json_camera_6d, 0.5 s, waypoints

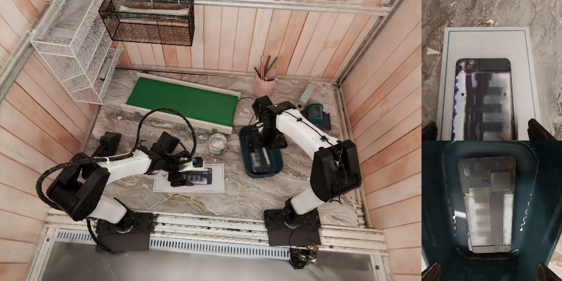R 203 33 936, 0 47 88, 99 -12 6, 93. L -77 129 954, 61 37 70, -3 89 -45, 86. Camera 942, 0 -46 -89
{"right": {"position": [0.203, 0.033, 0.936], "rotation": [-0.137, -0.872, 0.470, 0.991, -0.122, 0.062], "gripper": 0.093}, "left": {"position": [-0.077, 0.129, 0.954], "rotation": [0.792, -0.256, -0.554, -0.028, 0.891, -0.452], "gripper": 0.086}}

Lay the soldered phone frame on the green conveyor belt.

{"right": {"position": [0.203, 0.033, 0.936], "rotation": [-0.137, -0.872, 0.471, 0.991, -0.122, 0.062], "gripper": 0.093}, "left": {"position": [-0.077, 0.135, 0.970], "rotation": [0.796, -0.260, -0.547, -0.020, 0.892, -0.452], "gripper": 0.086}}
